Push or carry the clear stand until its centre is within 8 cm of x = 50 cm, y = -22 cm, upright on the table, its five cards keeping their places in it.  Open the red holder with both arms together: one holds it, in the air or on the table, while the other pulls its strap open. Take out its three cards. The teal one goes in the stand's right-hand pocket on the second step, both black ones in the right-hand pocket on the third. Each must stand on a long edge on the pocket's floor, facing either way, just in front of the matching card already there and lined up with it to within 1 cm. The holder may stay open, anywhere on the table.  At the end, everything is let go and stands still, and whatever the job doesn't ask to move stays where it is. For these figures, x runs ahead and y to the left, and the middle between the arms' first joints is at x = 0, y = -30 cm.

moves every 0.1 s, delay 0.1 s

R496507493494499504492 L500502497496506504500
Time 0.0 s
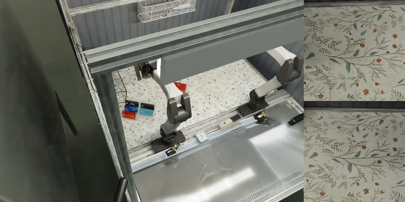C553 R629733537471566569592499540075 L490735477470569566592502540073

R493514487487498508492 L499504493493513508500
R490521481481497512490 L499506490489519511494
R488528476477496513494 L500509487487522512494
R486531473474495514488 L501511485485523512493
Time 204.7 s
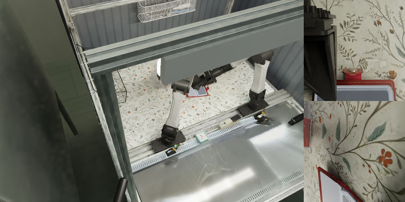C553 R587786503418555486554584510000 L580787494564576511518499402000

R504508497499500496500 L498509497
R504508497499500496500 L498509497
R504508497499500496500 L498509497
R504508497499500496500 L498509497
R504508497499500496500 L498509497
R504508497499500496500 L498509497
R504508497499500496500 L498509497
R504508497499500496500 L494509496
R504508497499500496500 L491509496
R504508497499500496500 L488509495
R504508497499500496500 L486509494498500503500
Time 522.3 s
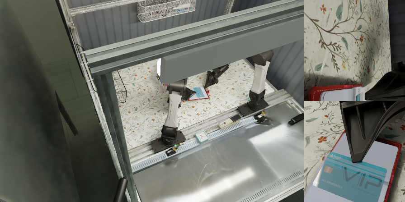C553 R590787498428549451444500583000 L574782487564534569535407513001

R507509504503501495500 L489507495498500497500
R507509504503501495500 L490507495498500498500
R507509504503501495500 L492507496497500499500
R507508504503501495500 L495508497
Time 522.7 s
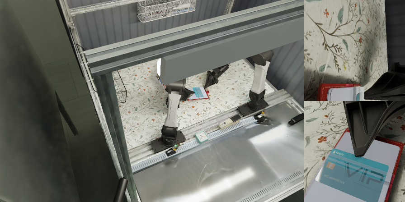C553 R590787498428549451444500583000 L572782486564532570533406512000

R507508504503501495500 L497508497497501499500
R507508504503501495500 L497508497497501499500
R507508504503501495500 L497508497497501500500
R507508504503501495500 L498508497
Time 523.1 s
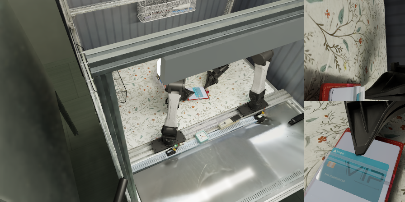C553 R590787498428549451444500583000 L571782486565531569533406512000

R507508504503501495500 L499506498
R507508504503501495500 L499506498
R507508504503501495500 L500505498
R507508504503501495500 L500504498
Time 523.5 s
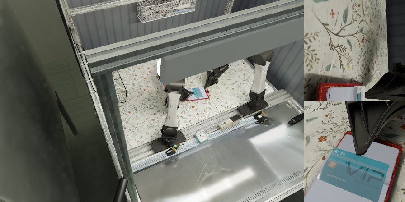C553 R590787498428549451444500583000 L571783486565532569532406513000

R507508504503501495500 L500503498
R506508504503501495500 L500503499
R506507504503501495500 L500502499
R506507504502501495500 L501502499
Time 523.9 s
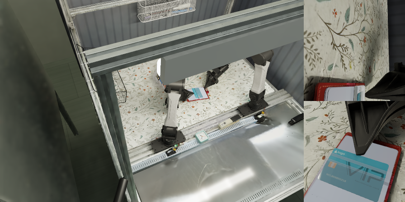C553 R590787498428549452444500583000 L571783486565533569532406514000

R507507504502501495500
R506507504503501495500
R506507504502501495500
R506507504503501495500 L504501500
R506507504503501495500 L507501501
